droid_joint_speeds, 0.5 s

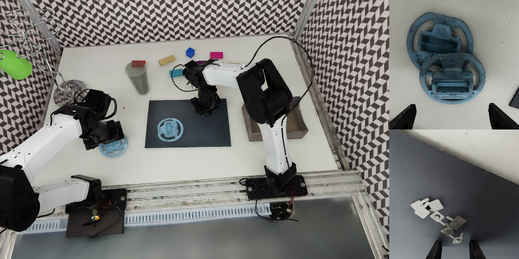R joints 34 117 83 -55 0 14, 311 -95 19, -2 -2 -100, 34 -94 1, 29. L joints -18 65 40 -53 -8 -32, 200 264 73, 20 6 -98, 27 -96 0, 83. Camera -182 -31 836, 46 -1 -89, -7 -100 -2

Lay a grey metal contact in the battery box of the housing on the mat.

[0.00, 0.00, 0.00, 0.00, 0.01, 0.00, 0.85, 0.02, 0.05, -0.06, 0.12, 0.00, 0.02, 0.10]
